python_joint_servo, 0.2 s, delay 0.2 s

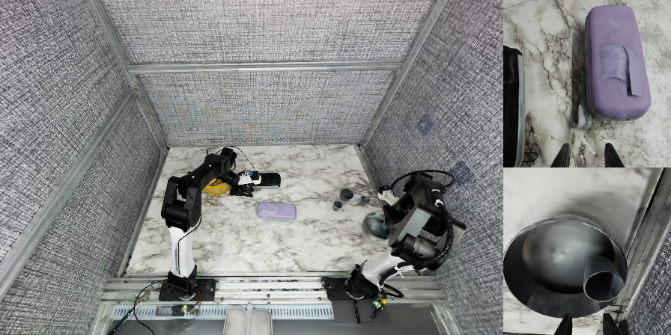R joints -39 93 69 -63 2 -49, 223 -490 93, 1 -5 -100, 18 -98 5, 23. L joints -17 119 92 -56 43 77, 363 70 98, -11 -68 -72, -99 13 3, 26. Camera -144 50 885, 64 2 -77, 0 -100 -2
right.servo_j([-0.679, 1.622, 1.200, -1.106, 0.035, -0.855])
right.gripper.move(0.023)
left.servo_j([-0.298, 2.071, 1.610, -0.976, 0.752, 1.338])
left.gripper.move(0.026)

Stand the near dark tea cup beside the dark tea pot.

right.servo_j([-0.669, 1.646, 1.147, -1.032, 0.035, -0.843])
